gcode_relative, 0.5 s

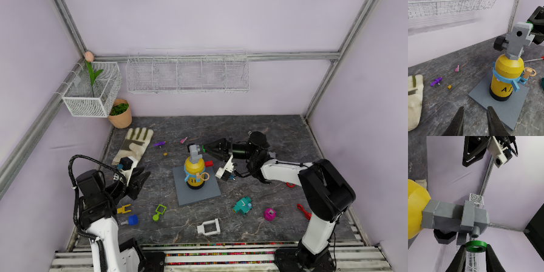R 332 46 264, 7 99 7, -25 -5 97, 25. L 256 273 229, 76 -58 -30, -61 -80 -1, 25. Camera -110 67 878, 63 -2 -77, -2 -100 0

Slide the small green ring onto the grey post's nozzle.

T1 G91 G1 X0.3 Y-0.1 Z-0.2 A0.0 B0.2 C0.0 S0.0
T2 G91 G1 X0.0 Y0.0 Z0.0 A0.0 B0.0 C0.0 S24.6
